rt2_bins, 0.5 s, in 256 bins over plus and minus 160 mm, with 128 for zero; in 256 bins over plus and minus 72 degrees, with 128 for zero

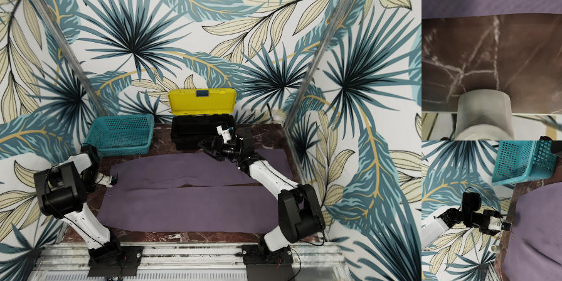R 358 -47 257, 30 94 -19, 24 -27 -93, 73. L 286 516 40, -11 48 -87, -99 -17 4, 60. Camera -120 -61 891, 63 -2 -77, -1 -100 1

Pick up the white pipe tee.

0 128 128 128 128 128 128 51 128 128 128 128 128 128 90
